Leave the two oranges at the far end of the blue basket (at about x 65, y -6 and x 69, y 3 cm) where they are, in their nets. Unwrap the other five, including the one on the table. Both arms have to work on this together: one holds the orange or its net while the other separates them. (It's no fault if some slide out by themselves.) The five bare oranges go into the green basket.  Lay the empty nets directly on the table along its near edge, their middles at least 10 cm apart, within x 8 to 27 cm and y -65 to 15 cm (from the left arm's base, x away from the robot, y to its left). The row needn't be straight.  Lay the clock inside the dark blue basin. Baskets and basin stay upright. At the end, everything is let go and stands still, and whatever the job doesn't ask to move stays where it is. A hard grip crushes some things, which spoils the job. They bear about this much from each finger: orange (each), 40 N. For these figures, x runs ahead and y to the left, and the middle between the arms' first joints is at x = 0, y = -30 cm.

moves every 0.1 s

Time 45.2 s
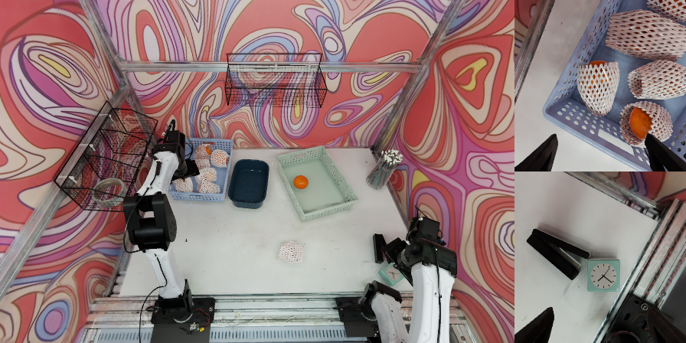C551 R618688310532593516545500411083 L425685395481593532590504544084

L498493506504499498500
L498493506504499498500
L498493506504499499500
L499493506504499499500
L499493506504499499500
R499503499 L498498508504499499500
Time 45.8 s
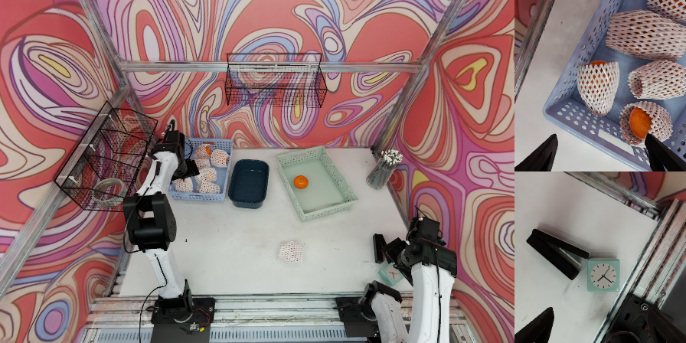C551 R618688310532593516545500411083 L425685395481593532590503544084

R499507499 L496503509504499499500
R499517497500500500495 L494517513504498499500
R500525497501499500495 L491532516503498499500
R503531499502499499491 L491539517
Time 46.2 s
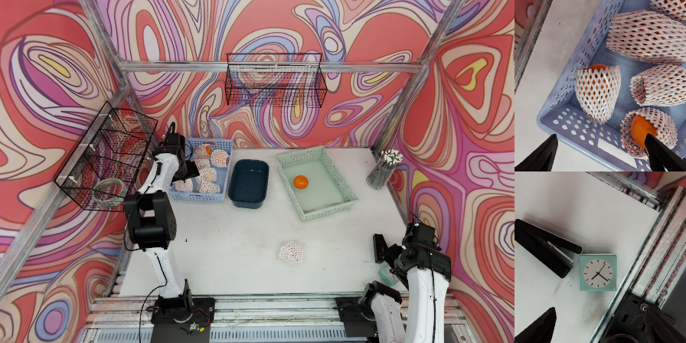C551 R617695307531594513544498410077 L424690397481593532589503545084

R505532503503499499493 L491537518503499499500
R509531510504498499500 L492526518505499499500
R511528515505498499500 L493517518506500499500
R510517517506497498500 L495509515505500499500
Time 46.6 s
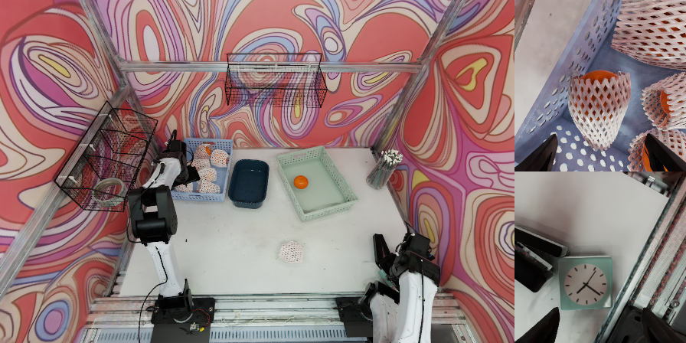C551 R619706305532594511543496410072 L422700400480593531589503546084

R509514518506497499500 L495511514504500499500
R509513517506497499500 L495513512503500499500
R507511514505498500500 L496512511503500499500
R506509514504497500500 L496512509503501499500
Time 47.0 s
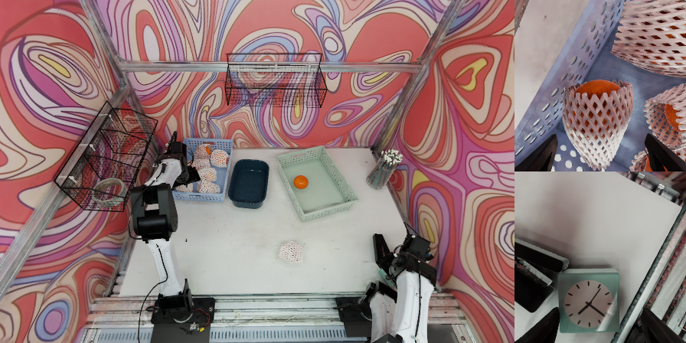C551 R622710308534593515544498410072 L421704402480593532588503547084

R503510510502497501500 L497512509503501499500
R501510507 L497510508
R498510503 L498511507
R497509500499499503500 L499511504
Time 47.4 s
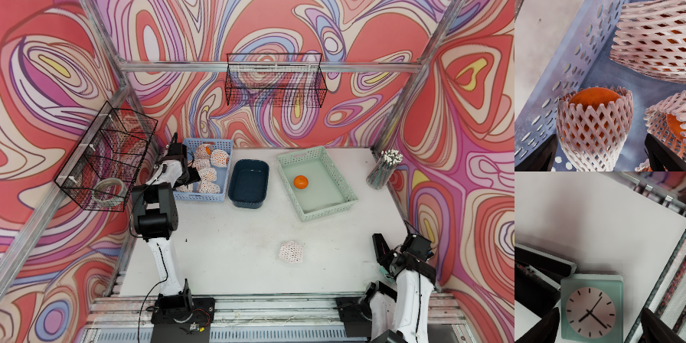C551 R623710311535592519545501411072 L421706404480592534589502546084

R496509498498499503500 L499513502
R496509497497499503500 L499512501
R496509497497499503500 L500514500
R496509496497499503500 L500517499
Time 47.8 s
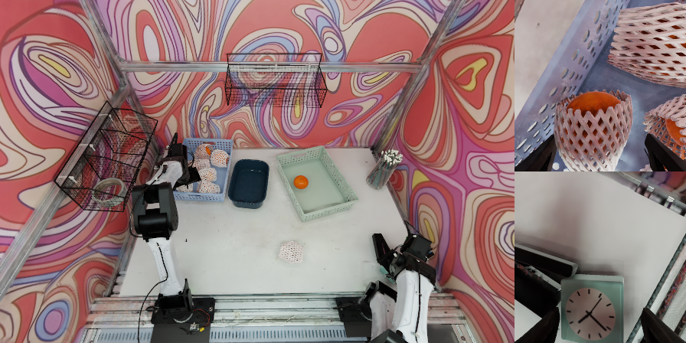C551 R623710311535592519545502411072 L421706405480591536589501546084

R495509496497499503500 L501517498
R495508496497500503500 L501516497
R495508496497500503500 L501515495497500498500
R495508496497500503500 L501515495497499498500
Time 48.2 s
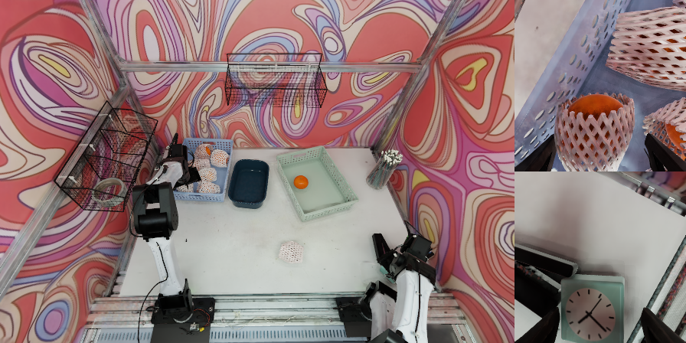C551 R623710311535592519545502411072 L421707406480591537589501546084

R495508496497500503500 L501515494497499498500
R495508496497500503500 L501515494497499498500
R496508496497500503500 L501515494496500498500
R496508496497500503500 L501515493496500498500
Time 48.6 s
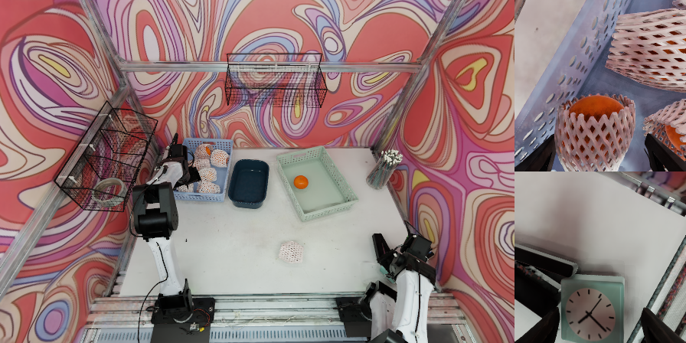C551 R623710311535592520545502411072 L420707406480590538589501546084

R495508496497500503500 L502514493496500498500
R495508496497500503500 L502514493496500498500
R495508496497500503500 L502514493496500498500
R495508496497500503500 L501514493496500498500
R495508496497500503500 L501514493496500498500
R496508495497500503500 L502514493496500498500
R496508495497500503500 L502514493496500498500
R496508495497500503500 L502514493496500498500
R495508495496500503500 L502514493496500498500
R495508495496500503500 L502514493496499498500
R496508495496500503500 L501513493496499498500
R496508494496500503500 L501513492495499498500
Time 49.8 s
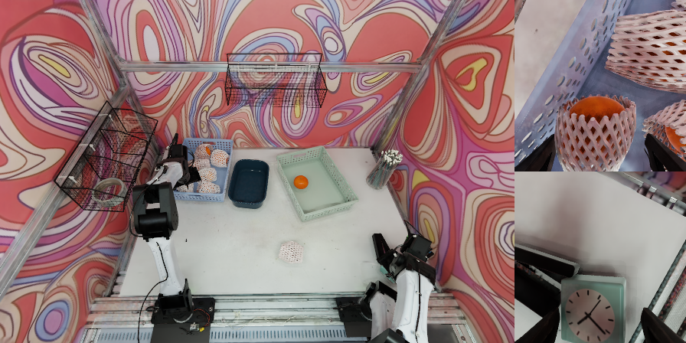C551 R623710312534592520546502411072 L420707406480590539589501545084

R496508494496500503500 L501513492495499498500
R495507494496500503500 L501513492495499498500
R495507494496500503500 L501513493496499498500
R495507494496500503500 L501513493496499498500
R495507494496500503500 L501513493496499498500
R495508494496500503500 L501513492495499498500
R496507494496500503500 L501513492495499498500
R496507493496500502500 L502513492495499498500
R495507493496500502500 L501513493496499498500
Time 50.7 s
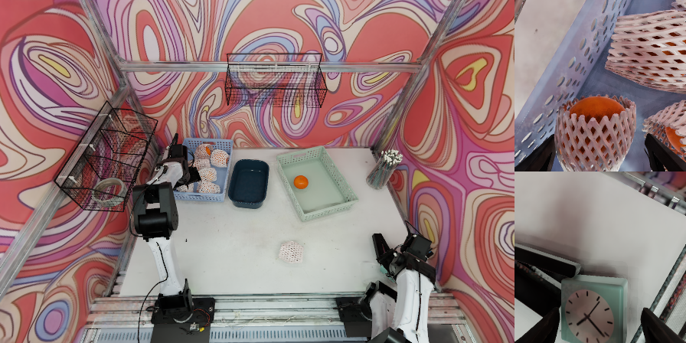C551 R623710312534592520546503411072 L420707406480590539589501545084

R496507493496500502500 L501513493496499498500
R496507493496500502500 L502509491496499498500
R496507493496500502500 L503505489495499498500
R496507493496500502500 L506493484495499498500
R496507493496500502500 L508481480496499498500
R496507493496500502500 L510464475495500497500
R496507493496500502500 L510447470494500497500
R496507493496500502500 L508443476494501497500
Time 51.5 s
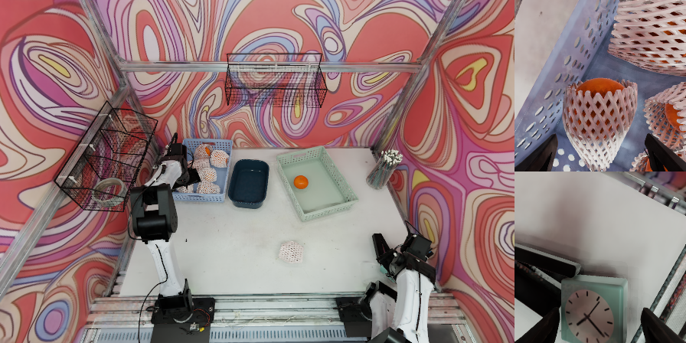C551 R623710312534592520546503411072 L422703400482593531589502545084

R496507493496500502500 L506443485495502496500
R496507493496500502500 L504452494498502497500
R496507493496500502500 L503463495498503497500
R496507493496500502500 L503475494498503497500
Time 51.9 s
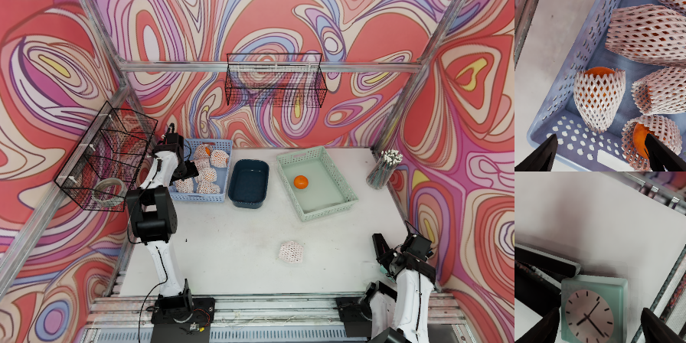C551 R623710312534592520546503411072 L423692398485595527590502544084

R496507493496500502500 L502481496498503498500
R496507493496500502500 L500486499
R496507493496500502500 L499488502
R495507493496500502500 L498489503
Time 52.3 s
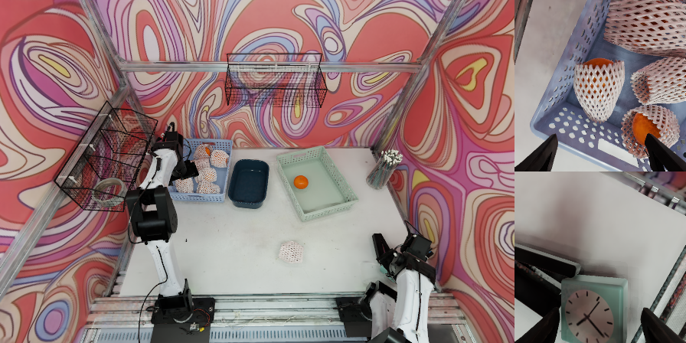C551 R623710312534592520546503411072 L424691396487596523590502543084

R495507493496500502500 L498487505503501500500
R496507493496500502500 L497486506504501500500
R496507492496500502500 L497486506504500500500
R496507492496500502500 L497486506504500500500
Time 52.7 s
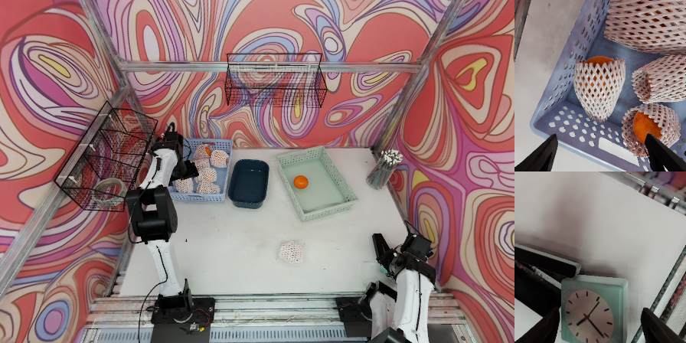C551 R623710312534592520546503411072 L424691396487597522590502543084

R496507493496500502500 L497486506505500500500
R495507493496500502500 L498486507505500500500
R495507493496500502500 L498487507505500500500
R496507492496500502500 L497487507505500501500
R496507492496500502500 L497487507505500501500
R496507492496500502500 L497487507505500501500
R495506493496500502500 L497487507505500501500
R495507492496500502500 L497487507505500501500
R495507492496500502500 L497487507505500501500
R496506492496500502500 L498488506504500500500
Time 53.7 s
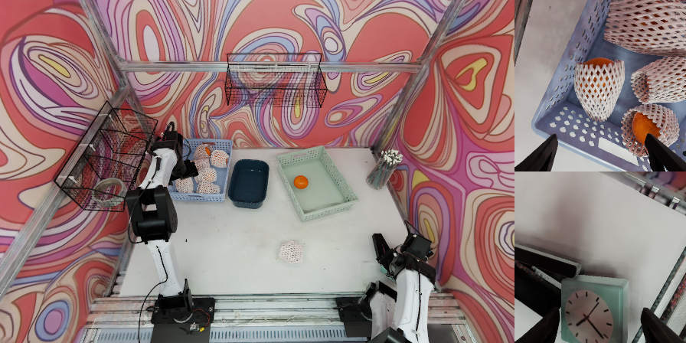C551 R623710312534592521546503411072 L424690397487596524590502543084

R496506492496500502500 L498489505504501500500
R496506492496500502500 L499492503
R495506493496500502500 L500495501
R495506493496500502500 L501495501
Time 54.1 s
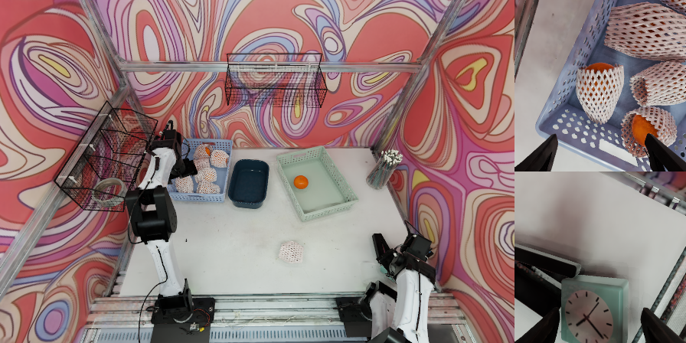C551 R623710312534592521546503411072 L423689398487596525590501543084

R496506492496500502500 L501495501
R496506492496500502500 L501495500
R496506492496500502500 L501495500
R495506492496500502500 L501495500
R495501493496500502500 L501496500
R495497492496500502500 L501497499
R496486492496500502500 L501498498503500501495
R495476492496500502500 L501499497503500501495
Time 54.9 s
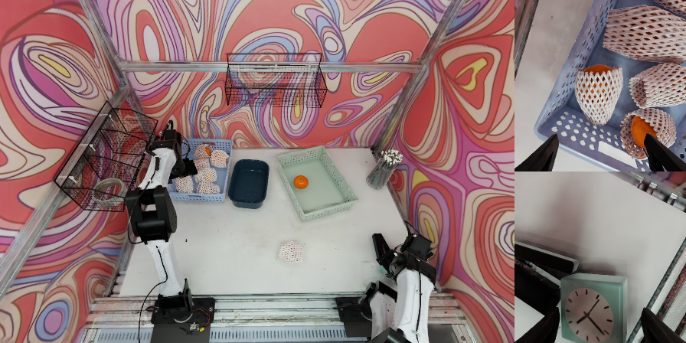C551 R622710310532593518545501411072 L423690398487596526591501542081

R496467495 L501500495504501502495
R499461500 L501497496506501502500
R500467502498494500500 L500495496506501503500
R500475502495487501500 L500493498506501503500
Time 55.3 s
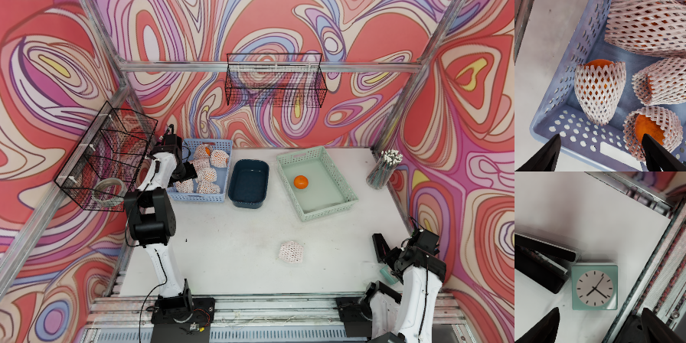C551 R622701309531594515547498412072 L423692396487595528591500542078

R500483502492477502500 L500493500506500503500
R500485504491469503500 L500495499504500503500
R500484507491461504500 L500495499503500502500
R500483510491454505500 L499494499503500502500
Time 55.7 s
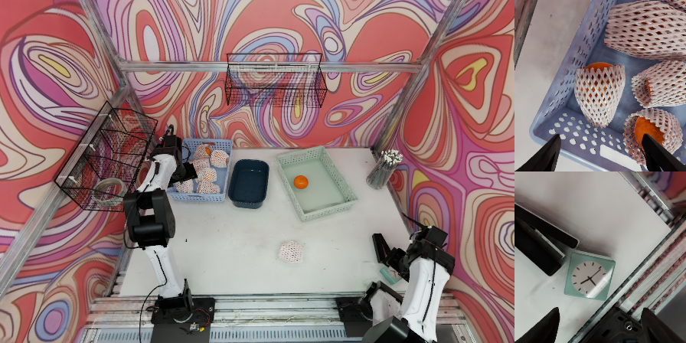C551 R622699307524597508569489428072 L423692397486594531591500542078

R499483511493450506500 L500494498
R499484510495447507500 L501494497
R498484510498445507505 L501494497
R497485511500444508505 L500494497
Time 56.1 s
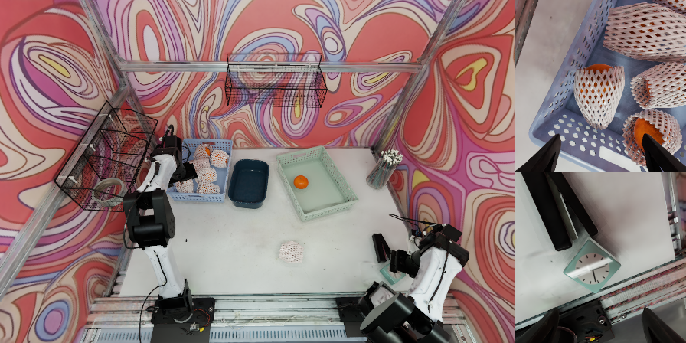C551 R622697307512599505594490467075 L423692397486594532591500542078

R497485512503446507505 L500494496
R497485512505448507500 L501494496
R497485511507454506500 L501494496
R496486511508459505500 L501494496
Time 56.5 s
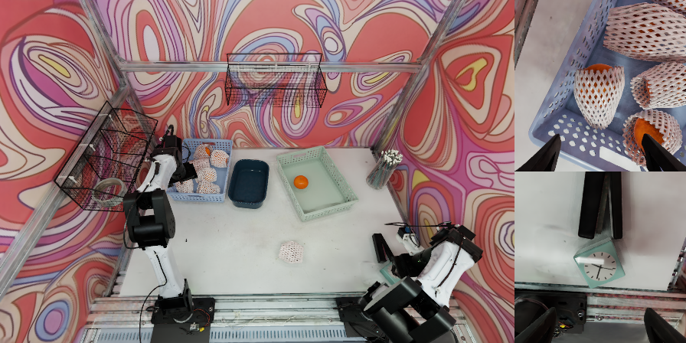C551 R623695308501600507599498512078 L423692397486594532591500542078

R496487511508467504500 L500494496
R496488510508473504500 L500494496
R497488510509478503500 L501494496
R497488510509480503500 L501494496
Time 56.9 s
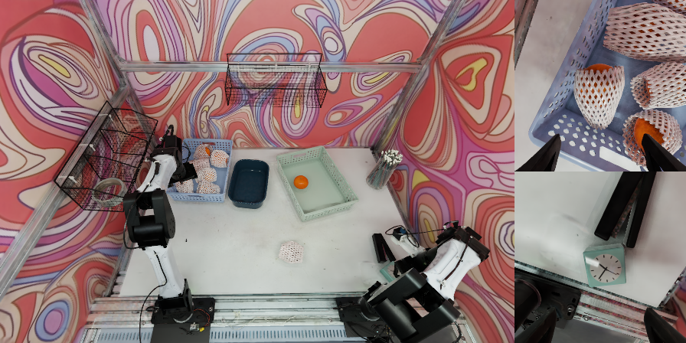C551 R622694308495600508593501536078 L423692397486594532591500542078

R497489510508486503500 L500494496
R497489510507491502500 L500494497
R498490509506495502500 L501494497
R498490509506497501500 L501494497
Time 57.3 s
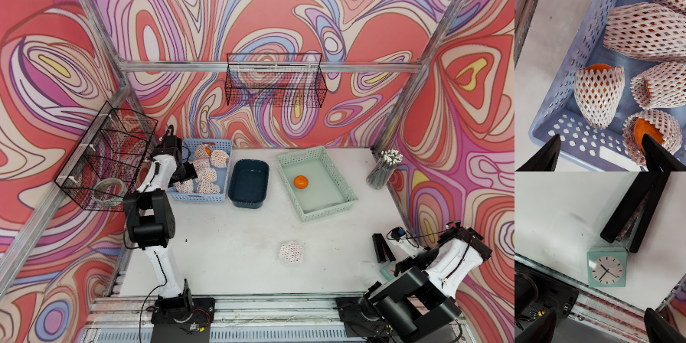C551 R622694308493599509590502544078 L423692397486594532591500542078

R498490509506498501500 L500494496
R498490509506499501500 L500494497
R498490509506499501500 L501494497
R498490509506499501500 L501494497
R498490509506499501500 L500494497
R498490508506499501500 L500494497
R498490508506499501500 L501494497
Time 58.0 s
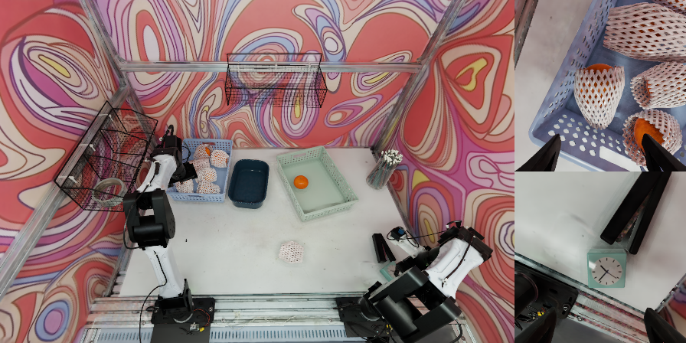C551 R622693309493599510589502545078 L423692397486594532591500542078

R498492507505500501500 L501494497
R498493506504500501500 L500494497
R499493505504500501500 L500494497
R499494505504500501500 L500494497
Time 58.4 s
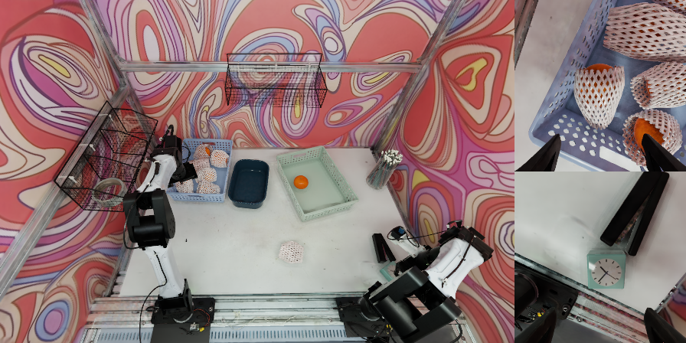C551 R622693309492599511589502545078 L423692397486594532591500542078

R499494505504500501500 L500494497
R499494505504500500500 L501494497
R499494505504500500500 L501494497
R499494505504500500500 L500496498
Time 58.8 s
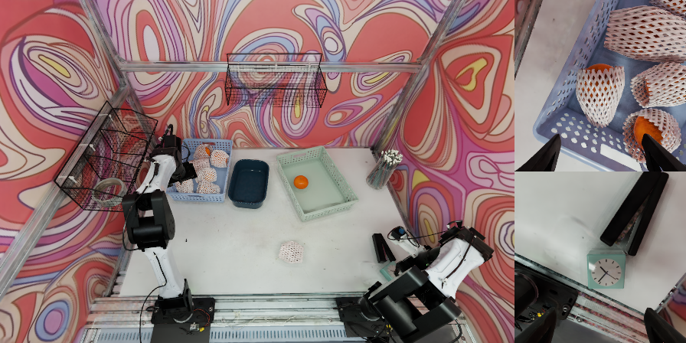C551 R622693309492599511589502545078 L423690396485593533591500542078

R499494505504500500500 L500499498
R499494505503500500500
R499494505
R499496503
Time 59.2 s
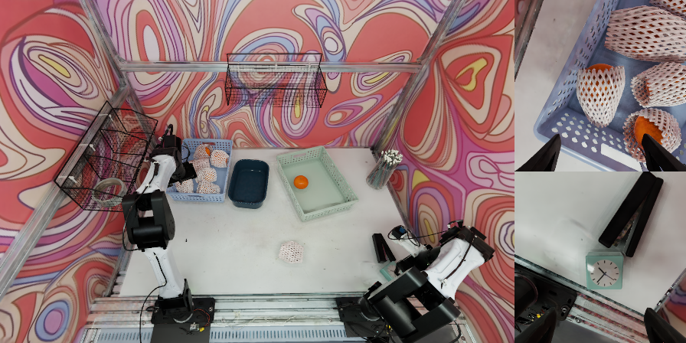C551 R622692310493599513589501545078 L423690396485593533591500542078

R499497502
R499498502
R499498502
R499498502
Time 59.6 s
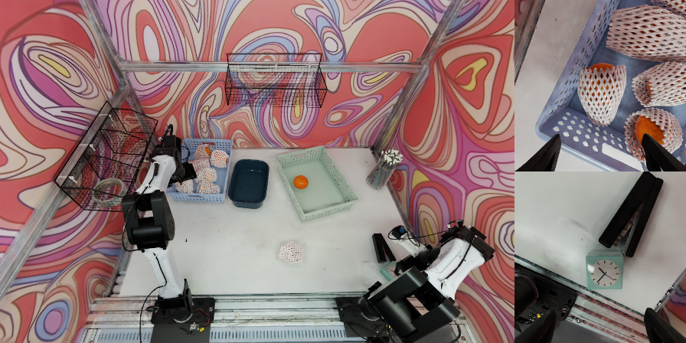C551 R622692310493599513589501545078 L423690396484593533591500542078

R499498502
R499498502
R499498502
R500501501 L500506501
R502505500 L499511503
R504515498501500501505 L498522506499501500500
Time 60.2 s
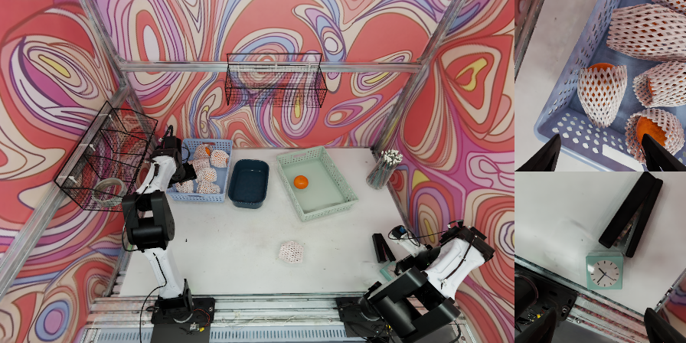C551 R622692310493599513589501545079 L423691396484593533591501542078

R506524496501499501505 L497531510
R506529497 L496535511499502500500
R507528499 L496539511
R506525503502497498500 L496540511
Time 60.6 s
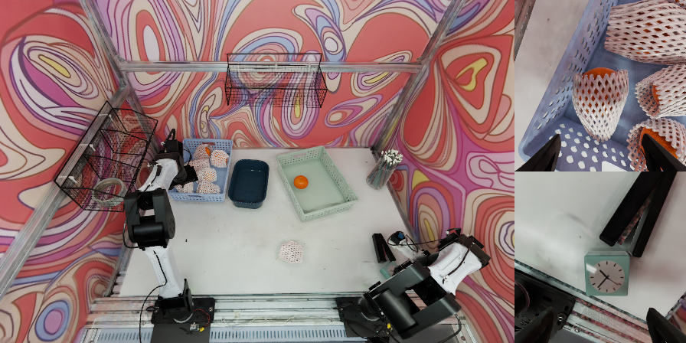C551 R623700308491599513589503545083 L422697398484593534591501540078

R505524504502498498500 L496538512
R503523505 L496536511
R503521505 L496534509
R502517505 L496530507
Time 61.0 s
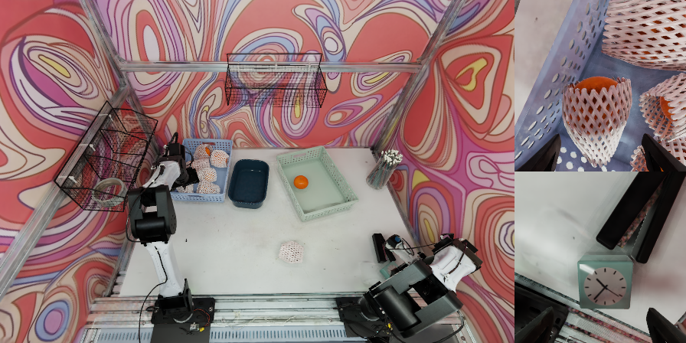C551 R623706308492599514589501545083 L422704401484592535592501540078

R501516505 L496527505
R500515505 L496525503497500498500
R499515504 L496524502497500498500
R499514504 L496524501497499498500
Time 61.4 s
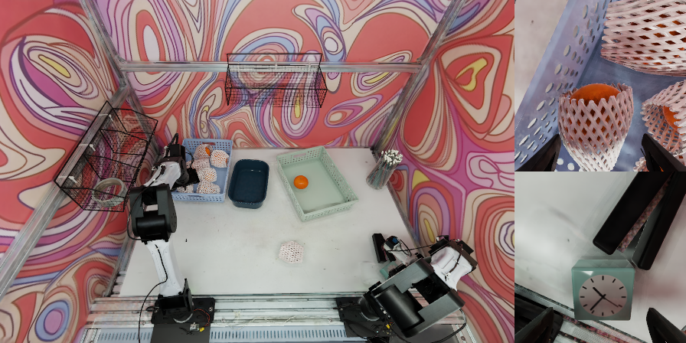C551 R623709309492599514589500546083 L421705403484592536592501540078

R499514504 L497523500496499498500
R498514504 L498522499496500498500
R498512503 L498521499496500498500
R498509502 L498519499496500498500
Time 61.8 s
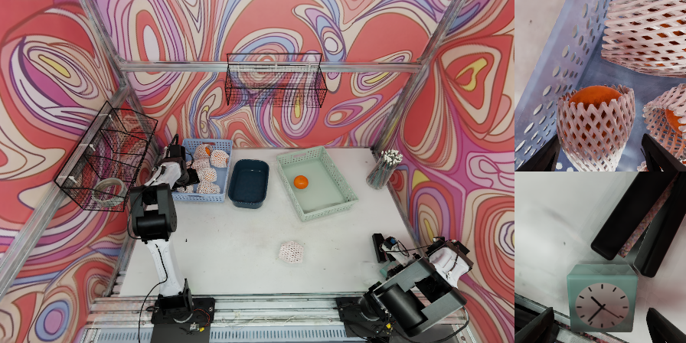C551 R623711309493599514589500546083 L421706403484592536592501540078

R499506502 L498519498496500498500
R498506502 L498519498496499498500
R497506501 L498519498496499498500
R497506501 L498519498496499498500
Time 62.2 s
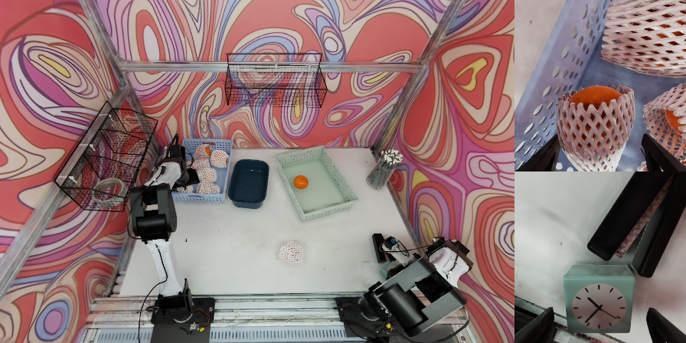C551 R624711310493599515589499546083 L421706403484592536592501540078

R497505501 L498519498496499498500
R496505501 L498519498496499498500
R496505501 L498517498496500498500
R496505501 L500515496496500498500
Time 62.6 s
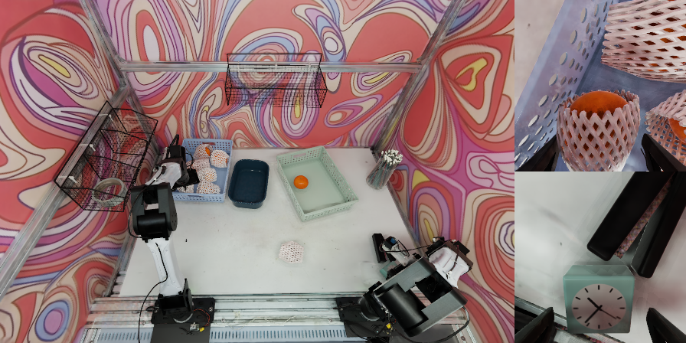C551 R624711310493599515589499546083 L421708405483591537592501539078

R497505501 L500513493495499498500
R497505501 L501512492495499498500
R497505500 L501512491495499498500
R497504500 L501512491495499497500
